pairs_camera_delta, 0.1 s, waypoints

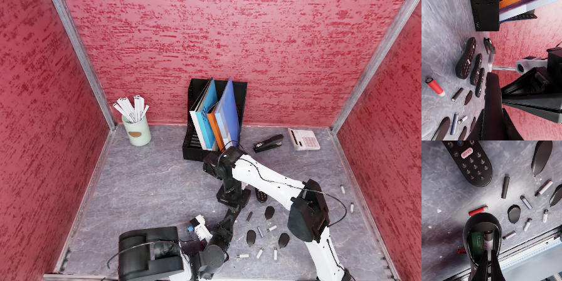R 87 243 832, 13 78 62, 88 20 -43, 3. L 65 279 817, 46 -58 68, 8 -73 -68, 20. Camera 910, 1 -65 -76

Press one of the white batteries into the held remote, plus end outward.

R: position x=+1 y=-26 z=-23 rotation rx=+2.2 ry=-3.3 rz=+3.3 grip=-1 | L: rotation rx=-0.1 ry=+0.3 rz=-0.5 grip=-20
